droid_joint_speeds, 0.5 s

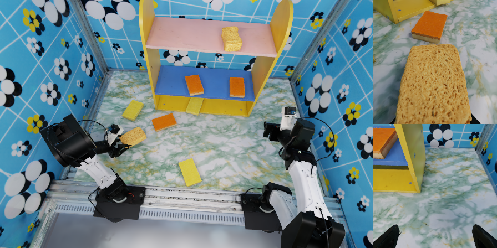R joints -14 47 27 -10 -12 -7, 296 -341 163, 87 0 -49, 0 -100 0, 89. L joints 45 97 35 -42 60 101, 232 326 38, 51 -70 -49, -77 -63 9, 58. Camera -175 25 871, 53 2 -85, 6 -100 1

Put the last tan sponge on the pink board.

[0.00, 0.00, 0.00, 0.00, 0.00, 0.00, 0.05, -0.62, -1.00, 0.46, -0.20, -0.56, -1.58, 0.44]
